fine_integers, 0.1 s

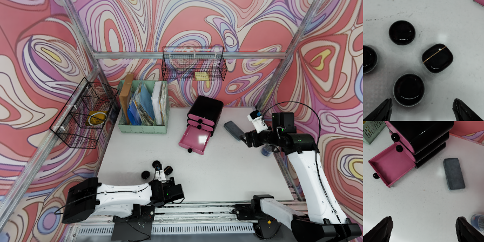R 276 -259 292, 63 26 -73, 38 -93 0, 73. L 142 164 61, 64 5 -76, 16 -99 6, 71. Camera -127 67 881, 64 -1 -77, -1 -100 0
27627,-25928,29160,-27439,-5387,-10785,7255,14196,16406,6114,29318,2688,10791,7066

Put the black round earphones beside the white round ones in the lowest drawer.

27633,-25925,29170,-27427,-5395,-10808,7350,13683,18258,6560,29699,2439,11348,7094
